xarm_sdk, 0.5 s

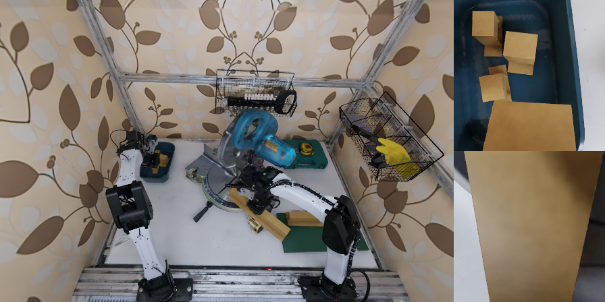R 266 -55 106, 0 -1 -100, 73 -68 0, 30. L 501 426 133, 47 -8 -88, -15 -99 0, 38. Camera -92 96 909, 65 -2 -76, -1 -100 2
right.set_servo_cartesian([266.1, -54.8, 106.0, 179.9, 0.4, 47.2])
right.set_gripper_position(267)
left.set_servo_cartesian([500.5, 426.2, 132.9, 179.8, -28.3, -8.8])
left.set_gripper_position(340)

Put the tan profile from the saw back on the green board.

right.set_servo_cartesian([238.2, -87.9, 129.2, 180.0, 0.3, 49.8])
right.set_gripper_position(94)
left.set_servo_cartesian([507.2, 427.3, 89.5, 179.8, -28.5, -8.9])
left.set_gripper_position(45)
